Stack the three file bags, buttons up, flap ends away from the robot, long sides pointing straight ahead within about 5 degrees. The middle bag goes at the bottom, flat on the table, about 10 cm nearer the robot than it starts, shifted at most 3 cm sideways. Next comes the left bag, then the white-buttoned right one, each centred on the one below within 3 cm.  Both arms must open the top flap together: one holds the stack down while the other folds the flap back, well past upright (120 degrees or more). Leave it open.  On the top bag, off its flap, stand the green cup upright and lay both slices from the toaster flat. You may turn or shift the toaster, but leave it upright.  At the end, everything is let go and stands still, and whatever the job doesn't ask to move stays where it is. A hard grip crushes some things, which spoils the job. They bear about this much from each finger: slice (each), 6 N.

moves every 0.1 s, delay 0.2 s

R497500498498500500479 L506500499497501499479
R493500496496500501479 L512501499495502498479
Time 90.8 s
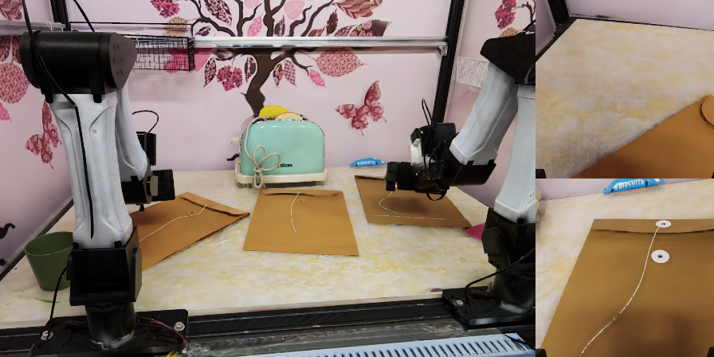C520 R588586471495543590600508501093 L426583450469535588595502532092

R484500492490500502489 L529500498488505496489
R475497489485500503500 L543496498484507494500
R464496484478501505500 L559496497477509491500
R460502476471502505500 L566503492469509489500
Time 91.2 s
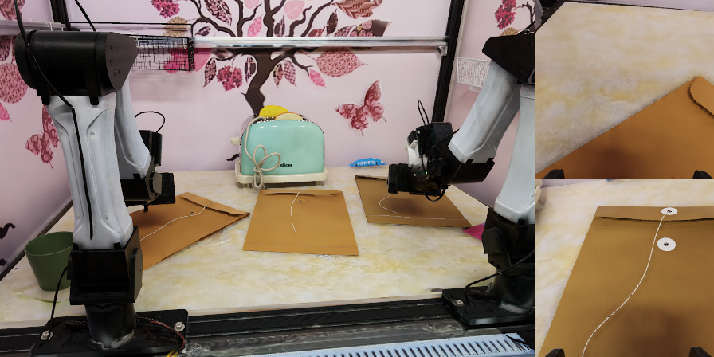C520 R585587469493548587600509502073 L432585450474543586596503527072

R458511468463503505500 L569513484462509489500
R459518461459504504500 L568519477458509490500
R460520457456505503500 L569524473456510490500
R460523454455505502500 L569526470455510490500
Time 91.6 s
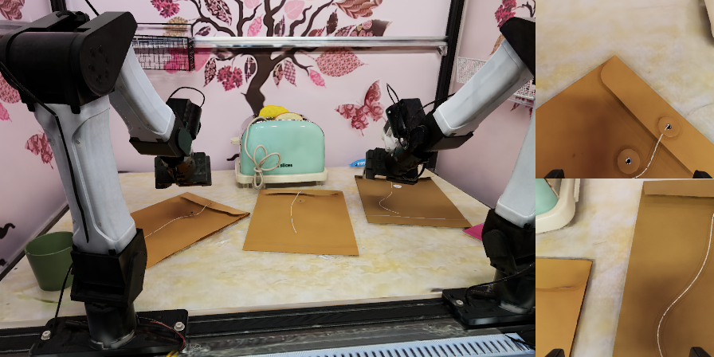C520 R568582466486565575599517504073 L456580453492563578599497513072

R462526452455505502500 L570523469456511490500
R463524451456504503500 L570518469457511489500
R472528456463504502500 L561522471462509490500
R479531462469503501500 L551527472466508492500
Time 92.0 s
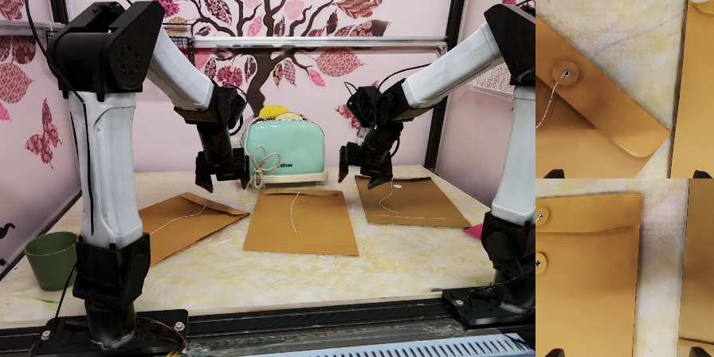C520 R552584458483587547598521497073 L480584450509587548599489501072

R490528470478503500500 L529529474475504495500
R496522479486502500500 L515525480483502497500
R499510488493501500500 L505512486491500498500
R499505492496501500500 L503505492495500499500
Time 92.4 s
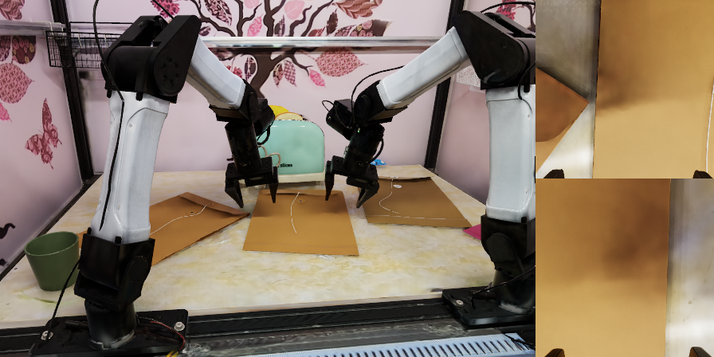C520 R545592450482596523597521489073 L495592446519596521598482497072

R500505492496500499500 L501503493496500500500
R501505493496500499500 L501503494496500500500
R501505493496500498500 L501503494496500500500
R501505493497500498500 L501503494496500500500
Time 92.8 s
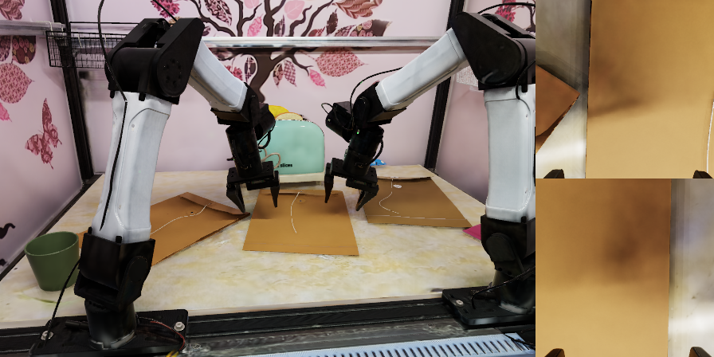C520 R544593449482596521597521487073 L496593445520596518598480498072

R501505493497500498500 L500503495497500500500
R501503495 L501502497
R502502496
R502502498
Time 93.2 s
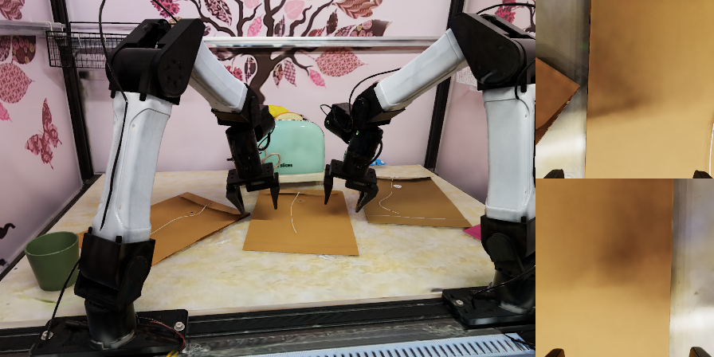C520 R544594448482596520597521487073 L496594443520597516598480498072

hold
hold
L501498502
L501499501
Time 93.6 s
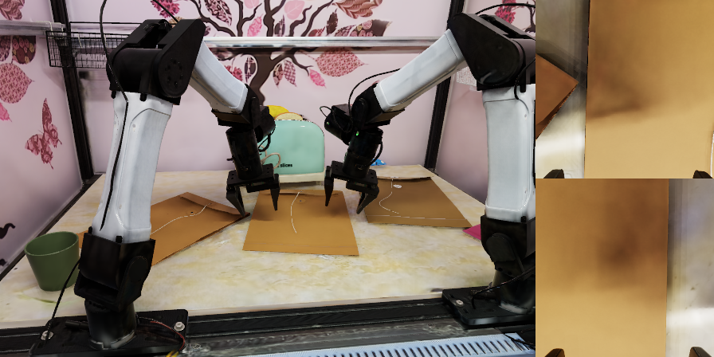C520 R544594447483597518597520487072 L496594443520597515598480498072

L500499501
L500499501
hold
R500505500 L500504501
R499510500 L501509501
R499514501 L501514501
R498516501 L501519500
R497514503 L499520498
R496512503 L499520497
R495509504 L499516497
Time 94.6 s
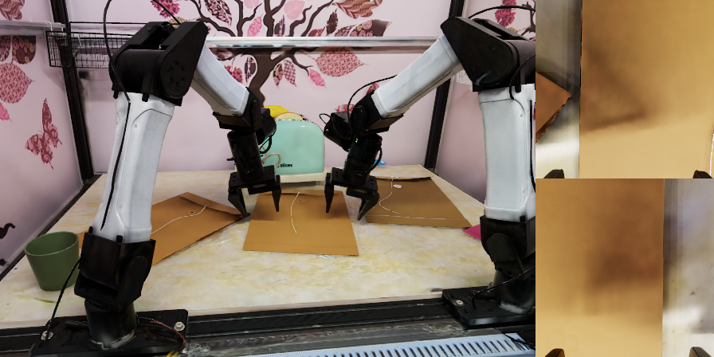C520 R545599446484597516597518487072 L497596444521597516598479498072

R495508504 L499515497
R496507503 L498514496
R497507503 L498514496
R497504502 L498512496
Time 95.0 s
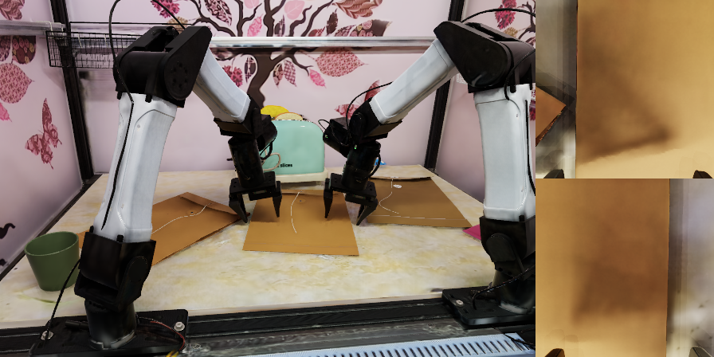C520 R545602447484597517597519487072 L497600444521597516598479498072

R497504502 L498510496
R497504502 L497508496
R497504502 L497507495
R497504502 L497508495
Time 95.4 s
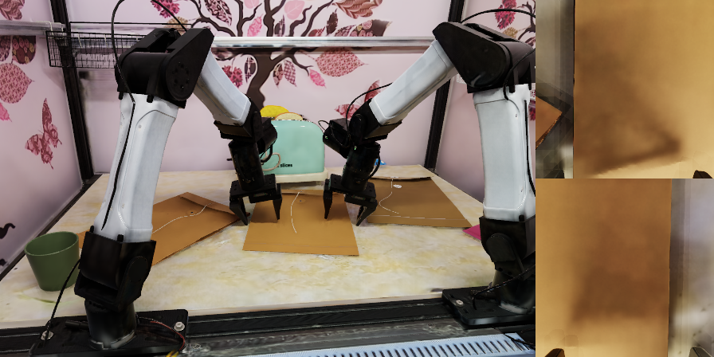C520 R544602447484597517597519487072 L498601445521596516598479498072

R497504502 L497508495
R497504502 L497506495
R497504502 L498504497
R497504502 L498504497
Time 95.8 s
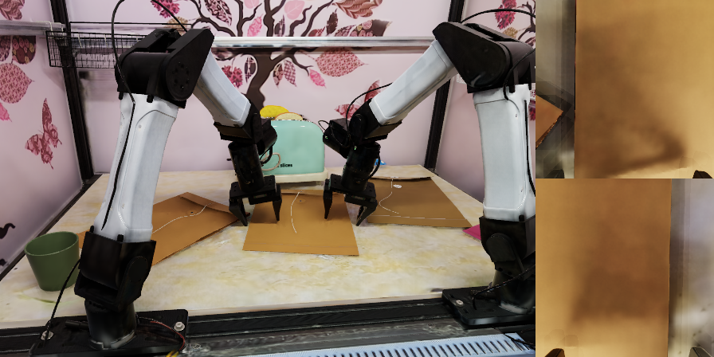C520 R544602447484597517597519487072 L497602444521597516598479498072

R490503502 L505503496
R483501503 L512502495
R477499505502499505500 L520499497500502497500
R474496506503498510500 L525497500501504493500
R481496503502498509500 L519496500501502493500
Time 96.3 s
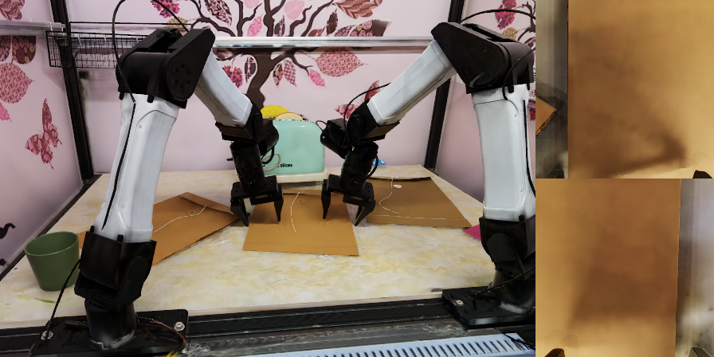C520 R543602447484597518597518487072 L499602443520597516598480498072

R483495501502497509500 L520495497501501492500
R485495493502495509500 L522495488501500492500
R487495486502493509500 L524495479501498492500
R489495477501491509500 L527495467501497492500
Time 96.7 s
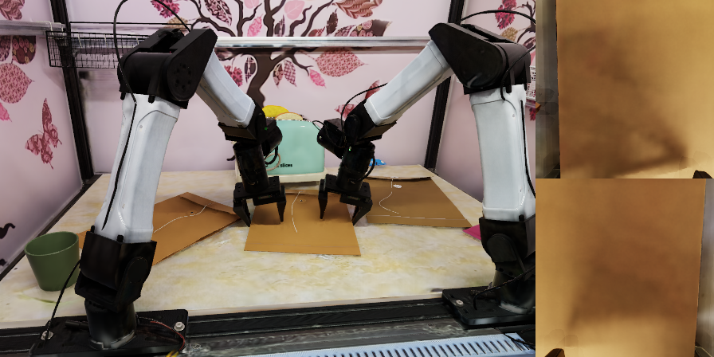C520 R542602447484597518597518487072 L500602443520597517598480498072

R491496470499490508500 L529495459499496492500
R490496466499489508500 L528495457498495492500
R489495464499488508500 L528495458498493491500
R489495463498488508500 L527495460499493491500
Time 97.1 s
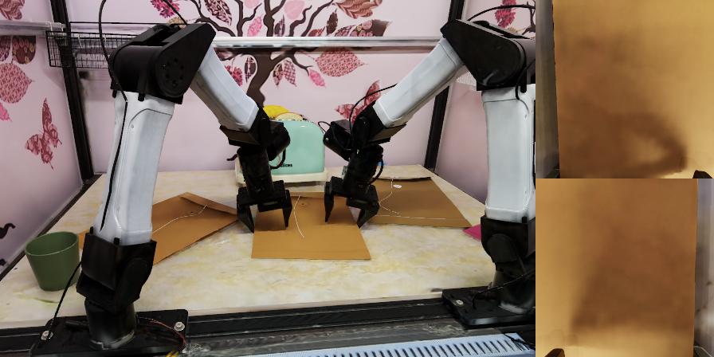C520 R544602442483597520598519492072 L503602435519596520598480502072

R489495463498488509500 L527494460499492491500
R488495466498489509500 L526494464499493491500
R487494468498489509500 L525494468499493491500
R484494475498491510500 L523493477500494491500
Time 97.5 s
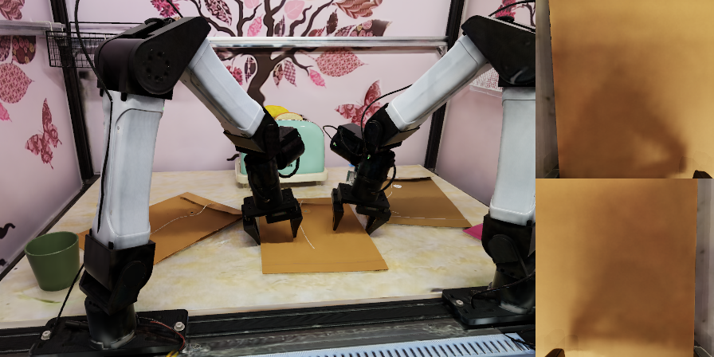C520 R547602432483597518598518499072 L506602422518596522598480508072

R483494480498492510500 L521493483500495490500
R482494486498494510500 L519493491500497490500
R481494489497494510500 L518493495500499490500
R489495494497496508500 L507495498498500494500
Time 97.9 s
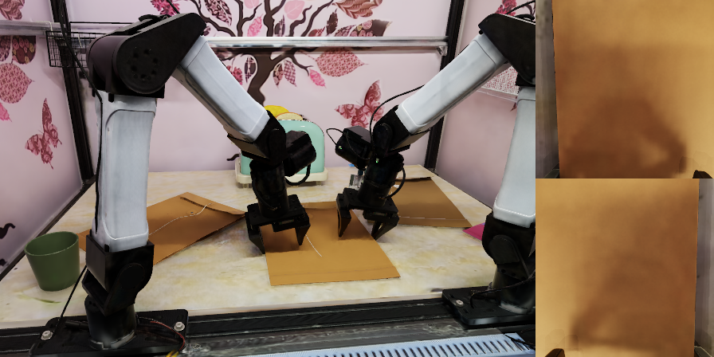C520 R549602427482597518598517504072 L508602415516596523597480513071

R497496498497497506500 L497497498497500496500
R503496501497497504500 L489497498496500499500
R508497503498498502500 L482498497495500501500
R507494502 L482495497496500502500
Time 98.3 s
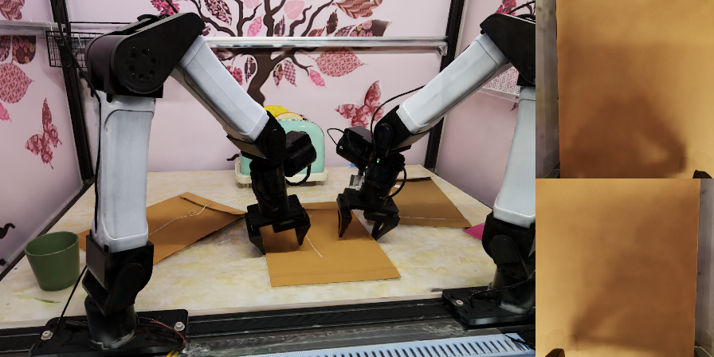C520 R549602426481597516598519505072 L508602415517596523597479516071

R507491502 L484492496498500502500
R504491501 L488492496
R502491502 L491492497
R501491504 L494492499
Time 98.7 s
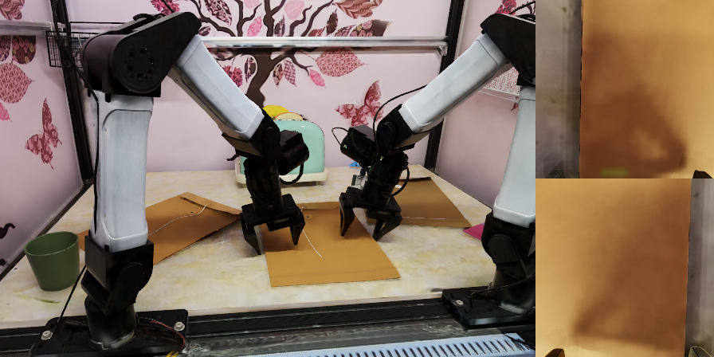C520 R550602427479597514598520505072 L505602414517597519596480517071

R500491504 L495492500
R500491505 L495492501
R500491505 L496493501
R499491505 L498496501
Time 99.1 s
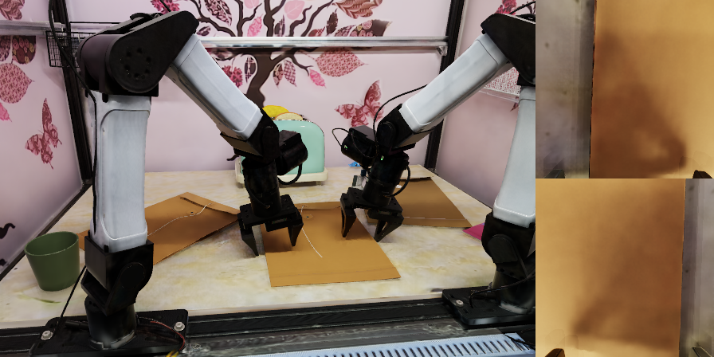C520 R551602426480597513598519505072 L505601413516597518597481517071

R498493505
R498496503
R499499501
hold
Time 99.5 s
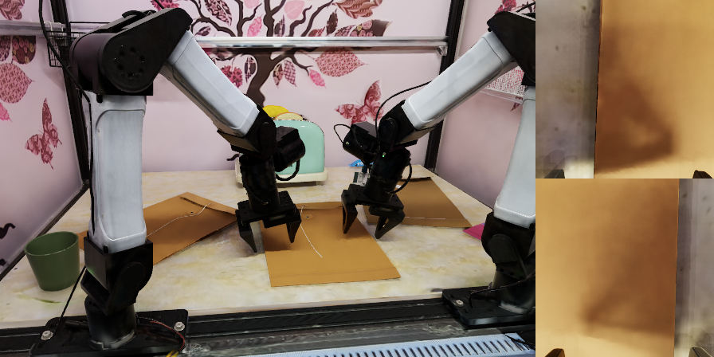C520 R551600427480597514598520506072 L504600413517597519597480517071

hold
R499494501500500500460 L500493501
R499488500500500500460 L500485501
R497470500500501500480 L496464503500501500500
R496456499 L494444508501502499500
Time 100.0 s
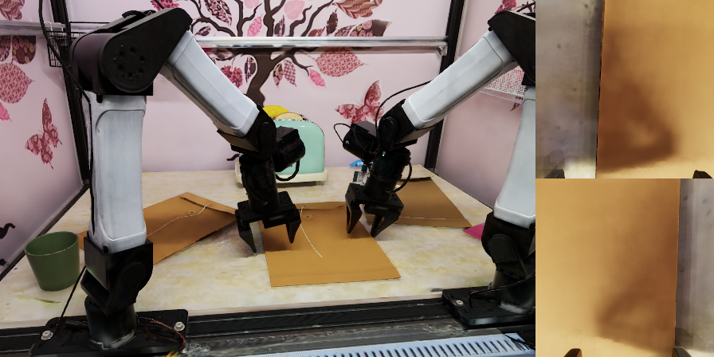C520 R551600427479597514598520506053 L504600413516597519597480517071

R476457498497505502500 L472445519502508498500
R458466494493510503500 L450460523501515499500
R441489490489513504500 L429484524499521502500
R434508490486517504500 L428497524498526503500
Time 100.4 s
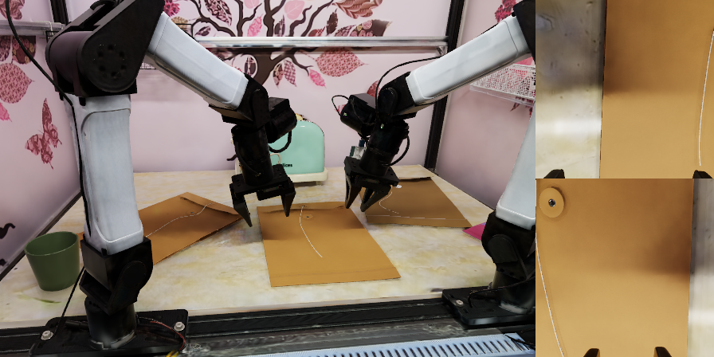C520 R547586430476595518597523506033 L501587417519596521596478515071

R432518492486520505500 L433499525499531501500
R429517495487522506500 L437499528501533499500
R424512498489522508500 L438499532501534498500
R421509501490522510500 L438501533501535497500
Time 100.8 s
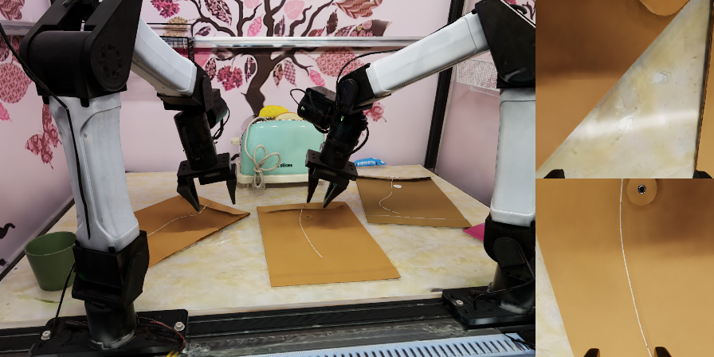C520 R523583428473595512596528493033 L470583427518597516598481502071

R421510501490522510500 L438500533502535497500
R422513500490522509500 L438501532502534497500
R423515499490521508500 L438501530502533497500
R424517498490521508500 L439503529501532496500
